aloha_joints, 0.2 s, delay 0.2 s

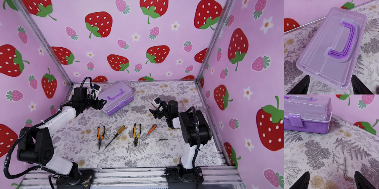R joints 7 105 36 42 -33 -20, 414 -168 88, 70 62 -37, 69 -72 8, 76. L joints -8 91 62 -13 14 13, 434 196 167, 67 -35 -65, -47 -88 -1, 71. Camera -121 -100 900, 63 2 -78, -2 -100 -3
[-0.145, 1.591, 1.085, -0.221, 0.249, 0.234, 0.77, 0.122, 1.825, 0.636, 0.729, -0.577, -0.347, 0.82]

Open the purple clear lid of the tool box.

[-0.203, 1.777, 1.355, -0.397, 0.417, 0.433, 0.67, 0.180, 1.952, 0.867, 0.474, -0.807, -0.496, 0.79]
